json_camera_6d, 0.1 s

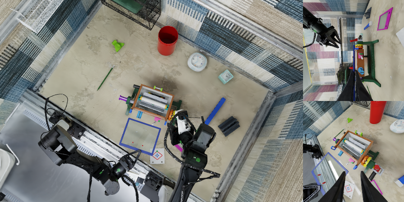R 93 101 944, -43 -48 77, 90 -26 34, 36. L -61 239 1005, 74 -65 17, -3 22 97, 3. Camera 1189, 0 -18 -98
{"right": {"position": [0.093, 0.101, 0.944], "rotation": [-0.034, -0.838, -0.545, 0.903, -0.260, 0.342], "gripper": 0.036}, "left": {"position": [-0.061, 0.239, 1.005], "rotation": [0.669, 0.728, -0.147, -0.028, 0.222, 0.975], "gripper": 0.003}}

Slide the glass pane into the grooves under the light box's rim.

{"right": {"position": [0.092, 0.105, 0.949], "rotation": [0.048, -0.882, -0.468, 0.895, -0.171, 0.413], "gripper": 0.036}, "left": {"position": [-0.058, 0.237, 1.018], "rotation": [0.656, 0.742, -0.138, -0.020, 0.200, 0.980], "gripper": 0.000}}
